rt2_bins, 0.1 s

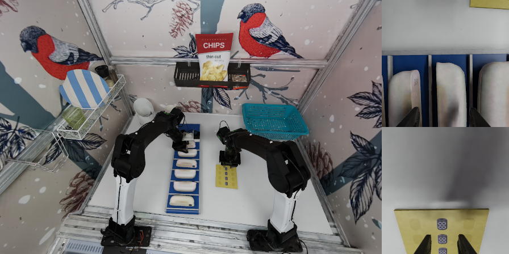R 320 -153 37, -1 0 -100, -12 -99 0, 26. L 399 69 93, -1 -42 -91, -100 3 0, 52. Camera -102 9 802, 68 4 -73, 3 -100 -3

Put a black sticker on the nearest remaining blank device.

0 128 128 128 128 128 128 182 143 129 126 128 128 128 107
